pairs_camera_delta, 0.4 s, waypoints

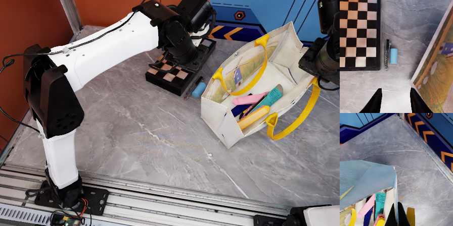R 369 -103 559, 39 4 92, 73 59 -34, 4. L 68 -142 669, 33 14 93, 85 39 -36, 42. Camera 687, 0 -56 -83

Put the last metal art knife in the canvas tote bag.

R: rotation rx=+0.0 ry=+0.0 rz=+0.1 grip=-4 | L: position x=-5 y=+63 z=+124 rotation rx=+0.4 ry=-5.0 rz=+2.6 grip=+1
